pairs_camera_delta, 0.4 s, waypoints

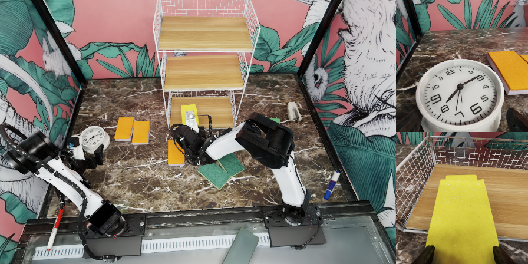R -29 -16 957, -9 -49 87, 99 -9 5, 54. L -439 58 926, 9 -68 73, 100 7 -5, 90. Camera 838, 0 -57 -82

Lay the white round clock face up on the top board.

R: position x=-3 y=-27 z=+23 rotation rx=+0.7 ry=-2.2 rz=-1.4 grip=-41 | L: position x=-4 y=-2 z=+7 rotation rx=-0.5 ry=-0.8 rz=-1.2 grip=+1
